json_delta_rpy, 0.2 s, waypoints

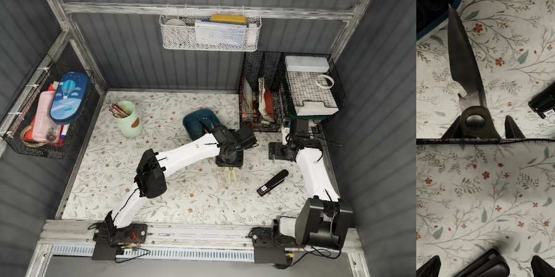R 302 -331 136, 41 -2 -91, -3 -100 1, 90. L 260 -123 119, 17 -17 -97, -9 -98 16, 41. Camera -154 -40 963, 53 2 -85, 3 -100 0

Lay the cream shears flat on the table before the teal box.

{"right": {"position": {"x": -28.5, "y": 2.6, "z": -4.5}, "rotation": {"roll": 0.8, "pitch": 9.6, "yaw": 1.8}}, "left": {"position": {"x": -49.3, "y": -15.9, "z": -9.6}, "rotation": {"roll": 6.3, "pitch": -1.0, "yaw": -3.5}, "grip": 0.40}}
